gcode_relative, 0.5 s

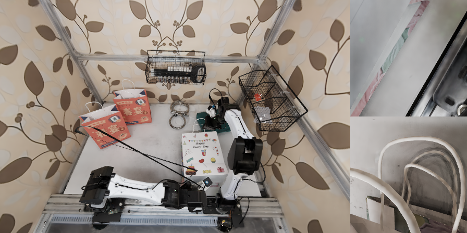R 393 -237 163, 19 46 -87, 7 -89 -46, 3. L 39 -167 121, 31 -49 -81, -86 -52 -1, 0. Camera -118 -60 891, 63 0 -77, 1 -100 0

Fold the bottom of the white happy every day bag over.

T1 G91 G1 X0.8 Y-0.4 Z0.2 A0.0 B0.0 C0.0 S0.0
T2 G91 G1 X-0.2 Y0.2 Z0.0
